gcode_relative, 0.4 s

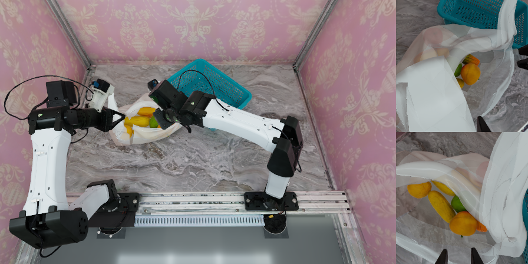R 260 99 236, 49 44 -75, 65 -76 -2, 22. L 236 245 259, 53 -50 -69, -48 -84 24, 28. Camera -164 -15 872, 48 -1 -88, -1 -100 1

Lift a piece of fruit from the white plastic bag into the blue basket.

T1 G91 G1 X0.4 Y0.2 Z-0.5 A0.1 B-0.1 C-0.3 S22.2
T2 G91 G1 X-0.1 Y0.5 Z-0.1 A0.1 B0.0 C0.0 S17.8
